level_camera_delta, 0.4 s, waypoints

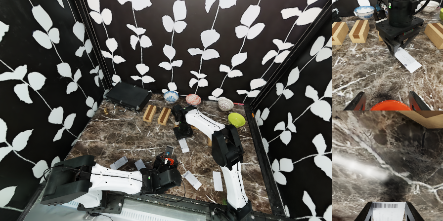R 120 758 411, 2 100 -3, 96 -1 27, 40. L 37 686 270, 28 44 85, 95 2 -32, 60. Camera 797, 2 77 64, 100 -3 0

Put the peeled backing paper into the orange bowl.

R478440486502532500488 L500500500500500500501
